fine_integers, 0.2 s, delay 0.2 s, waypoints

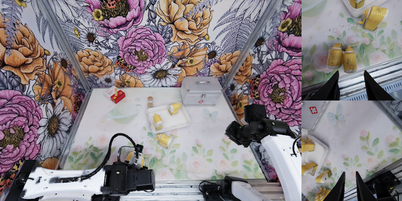R 220 -335 192, 35 0 -94, -66 -71 -25, 25. L 95 116 126, 49 -15 -86, -29 -96 0, 57. Camera -62 58 798, 65 -1 -76, -1 -100 0
22007,-33537,19222,-27360,11360,-4862,2469,9518,11628,12644,29206,-4299,8098,5723

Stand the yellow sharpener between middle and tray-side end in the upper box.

22020,-33553,19214,-27348,11423,-4913,2498,10027,12128,12007,29106,-4096,8891,5744
